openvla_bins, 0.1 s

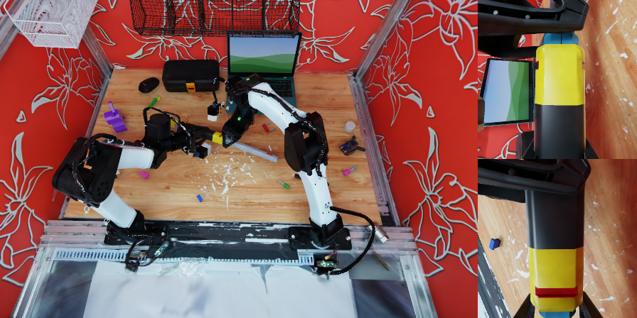R -38 -61 896, -42 66 63, 39 -50 78, 37. L -123 -94 919, 78 -28 56, -14 80 59, 33. Camera 869, 1 -46 -89

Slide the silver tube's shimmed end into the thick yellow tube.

135 131 126 127 128 128 99 128 128 128 128 128 128 55
